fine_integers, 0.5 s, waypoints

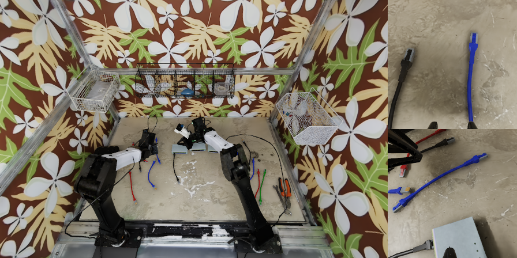R 480 77 76, 5 83 -56, 95 -21 -22, 0. L 449 247 66, 63 16 -76, 24 -97 -1, 24. Camera -97 -48 886, 65 4 -76, 4 -100 -2
48037,7658,7643,-18499,-13217,-7541,0,44873,24678,6647,-28463,-3370,-10494,2419

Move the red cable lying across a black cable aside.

48233,6540,6643,-18907,-12961,-6991,0,47414,36161,6673,-28017,-5081,-10191,2526
